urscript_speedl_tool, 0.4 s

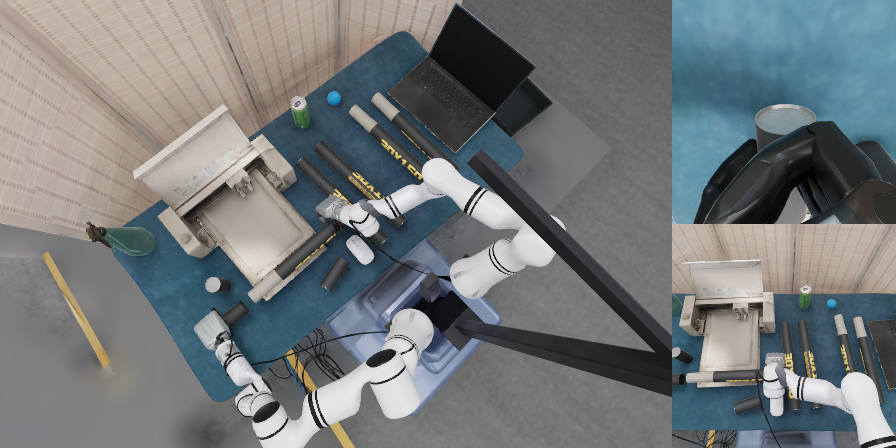R -13 1192 232, -7 74 -67, -59 51 63, 48, tips -27 92 121, -37 132 138, -36 83 85, -46 84 66, -63 80 59. L -360 1197 -82, 14 98 12, -66 0 75, 47, tips 7 91 121, 21 130 144, 23 80 81, 36 84 68, 53 80 60. Camera 1258, 0 98 20, 100 0 0

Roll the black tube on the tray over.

speedl(in_tool([0.000, 0.006, 0.005, 0.38, -0.05, 0.23]), a=5) # right
rq_move(193) # right
set_thumb([0.000, 0.000, 0.000]) # right
set_index([0.000, 0.000, 0.000]) # right
set_middle([0.000, 0.000, 0.000]) # right
set_ring([0.000, 0.000, 0.000]) # right
set_little([0.000, 0.000, 0.000]) # right
speedl(in_tool([0.000, 0.000, 0.000, 0.00, 0.00, 0.00]), a=5) # left
rq_move(192) # left
set_thumb([0.000, 0.000, 0.000]) # left
set_index([0.000, 0.000, 0.000]) # left
set_middle([0.000, 0.000, 0.000]) # left
set_ring([0.000, 0.000, 0.000]) # left
set_little([0.000, 0.000, 0.000]) # left
